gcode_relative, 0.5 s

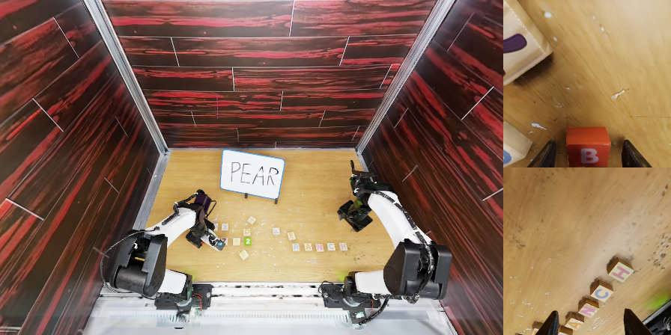R 228 -322 115, -1 0 -100, -84 -55 1, 51. L 204 261 19, 0 1 -100, -85 53 1, 52. Camera -112 55 891, 63 0 -78, 0 -100 0

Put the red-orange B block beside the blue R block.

T1 G91 G1 X0.0 Y0.0 Z0.0 A0.0 B0.0 C0.0 S51.8
T2 G91 G1 X0.3 Y1.2 Z-0.1 A0.0 B-0.1 C0.2 S0.0
